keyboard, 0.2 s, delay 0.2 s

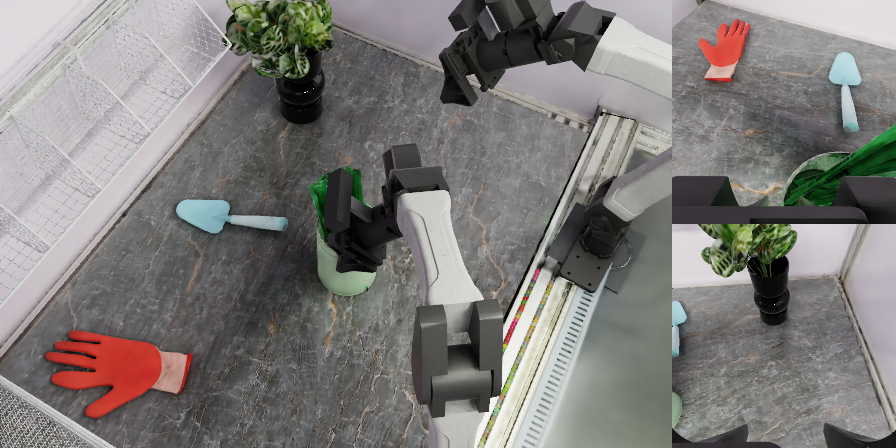R 215 864 792, -62 67 40, 55 1 83, 73. L 22 968 509, -72 69 2, 6 4 100, 29. Camera 1094, 1 86 51, 100 -1 0

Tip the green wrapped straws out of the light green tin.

-
